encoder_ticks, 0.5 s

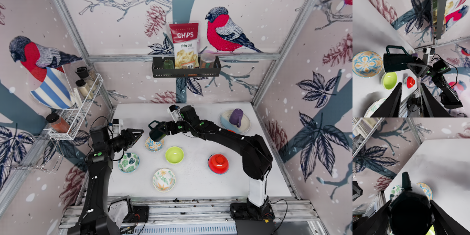R joints 42 113 90 -9 -23 25, 378 123 209, 30 83 -47, 62 -55 -56, 68. L joints 16 58 48 -23 58 -43, 294 236 275, 64 -71 -30, -5 -42 90, 32. Camera -120 65 881, 65 -1 -76, -2 -100 -1
2526,3337,3078,1951,1791,2334,68,2228,2707,2589,1790,2710,1562,32

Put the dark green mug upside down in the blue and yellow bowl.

2635,3437,3247,1796,2041,2176,61,2281,2902,2762,1365,2645,2060,32
